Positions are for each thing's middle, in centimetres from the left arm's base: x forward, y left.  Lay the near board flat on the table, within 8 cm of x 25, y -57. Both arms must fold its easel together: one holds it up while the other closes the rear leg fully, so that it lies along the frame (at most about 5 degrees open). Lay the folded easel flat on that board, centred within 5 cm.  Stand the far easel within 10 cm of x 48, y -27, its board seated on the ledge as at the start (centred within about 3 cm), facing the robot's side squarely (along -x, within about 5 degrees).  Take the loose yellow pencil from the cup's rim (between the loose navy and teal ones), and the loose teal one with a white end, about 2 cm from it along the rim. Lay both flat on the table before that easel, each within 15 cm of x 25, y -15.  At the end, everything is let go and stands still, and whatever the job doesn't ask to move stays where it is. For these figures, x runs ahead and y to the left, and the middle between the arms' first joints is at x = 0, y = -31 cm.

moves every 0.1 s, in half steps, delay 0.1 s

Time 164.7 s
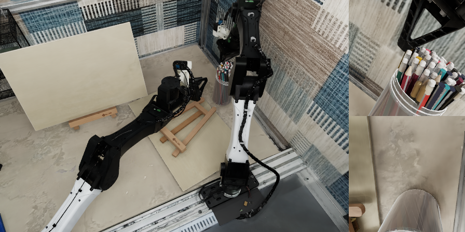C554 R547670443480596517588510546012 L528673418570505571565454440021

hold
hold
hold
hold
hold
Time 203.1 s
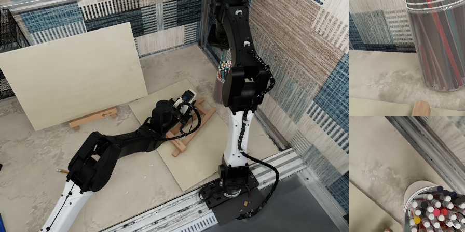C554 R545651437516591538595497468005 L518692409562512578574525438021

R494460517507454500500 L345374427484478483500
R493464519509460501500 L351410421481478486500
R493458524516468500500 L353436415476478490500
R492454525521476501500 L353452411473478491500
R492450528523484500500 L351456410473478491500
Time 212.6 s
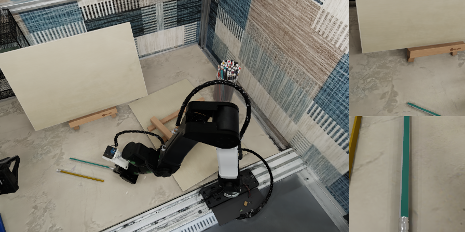C554 R446712345423560520524498597019 L394652324499543590598484509021

R523366474497496489500
R528360465495496478500
R545364457493496465500
R566376453492496455500
R573404460492496451500
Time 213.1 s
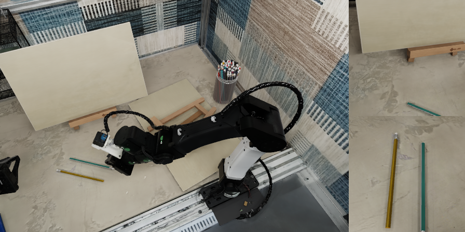C554 R447680338423562516520499598019 L394652324499543590598484509021

R577426470493498454500
R566472484495500462500
R553500494498502473500
R539512501500502481500
R522502502501502491500
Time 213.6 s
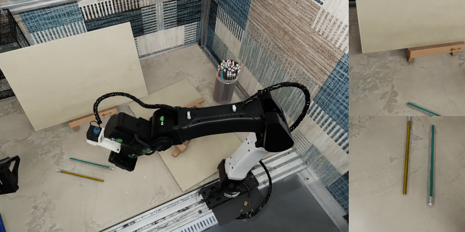C554 R454667333436576513518498598019 L394652324499543590598484509021

R511492502
R504486500
R502484501
R499482502
R497482501
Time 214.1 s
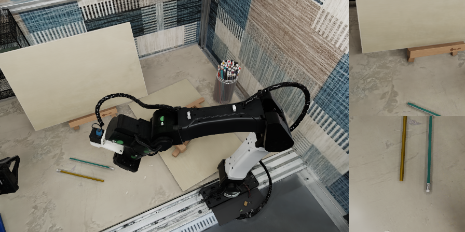C554 R457669333440579513518497598019 L394652324499543590598484509021

R497486501
R497494501
hold
hold
hold
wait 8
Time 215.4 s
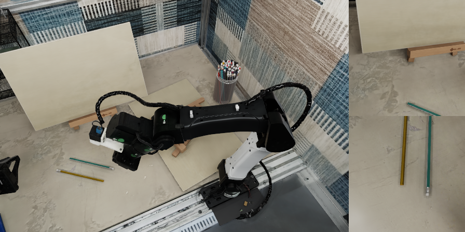C554 R456667333438577513518498598019 L394652324499543590598484509021

hold
hold
hold
hold
hold
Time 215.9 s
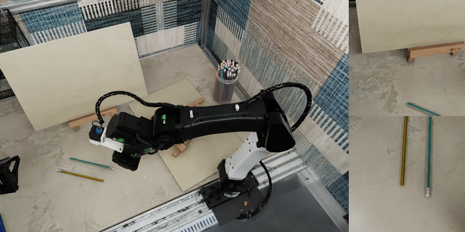C554 R456667333438577513518498598019 L394652324499543590598484509021

done
